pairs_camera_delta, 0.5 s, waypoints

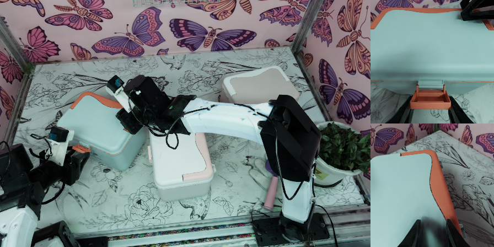R -180 -32 759, -67 -6 74, 57 -68 46, 31. L -299 83 738, 35 -36 86, 91 33 -23, 43. Camera 782, 0 -56 -83

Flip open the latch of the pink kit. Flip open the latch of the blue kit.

R: position x=+11 y=+20 z=+19 rotation rx=-2.9 ry=+3.8 rz=-2.7 grip=-1 | L: position x=+0 y=+6 z=+4 rotation rx=+2.7 ry=+1.1 rz=-0.7 grip=-13
